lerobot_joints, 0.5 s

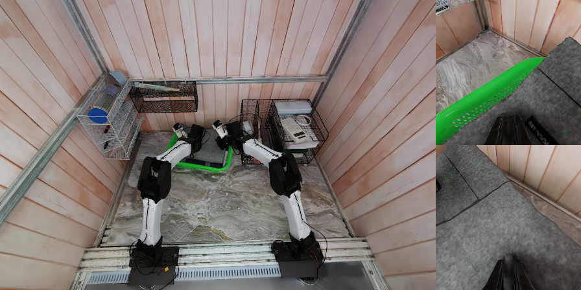R joints 28 130 108 -15 -10 -8, 542 17 135, 60 52 -60, 65 -76 0, 9. L joints -21 125 100 -30 -49 -45, 538 232 131, 63 56 -54, 66 -75 -2, 9. Camera -128 28 887, 64 -1 -77, -3 -100 -1
{"right_j1.pos": 28.3, "right_j2.pos": 129.9, "right_j3.pos": 107.9, "right_j4.pos": -14.8, "right_j5.pos": -10.4, "right_j6.pos": -7.8, "right_grip.pos": 10, "left_j1.pos": -21.1, "left_j2.pos": 125.2, "left_j3.pos": 100.2, "left_j4.pos": -29.6, "left_j5.pos": -48.6, "left_j6.pos": -45.0, "left_grip.pos": 10}

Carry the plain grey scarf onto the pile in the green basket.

{"right_j1.pos": 28.3, "right_j2.pos": 130.0, "right_j3.pos": 108.2, "right_j4.pos": -15.4, "right_j5.pos": -10.5, "right_j6.pos": -7.8, "right_grip.pos": 35, "left_j1.pos": -21.1, "left_j2.pos": 125.1, "left_j3.pos": 100.3, "left_j4.pos": -29.8, "left_j5.pos": -48.5, "left_j6.pos": -45.1, "left_grip.pos": 35}
